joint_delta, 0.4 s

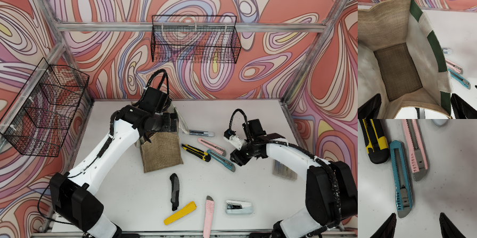R joints 14 92 57 -35 -7 -28, 334 -199 76, 31 22 -92, 68 -73 5, 60. L joints -28 91 93 -55 -6 -24, 372 122 260, 56 -19 -80, -8 -98 17, 92. Camera -117 60 888, 63 0 -77, 0 -100 0

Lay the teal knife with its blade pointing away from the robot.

R527534551416489468499
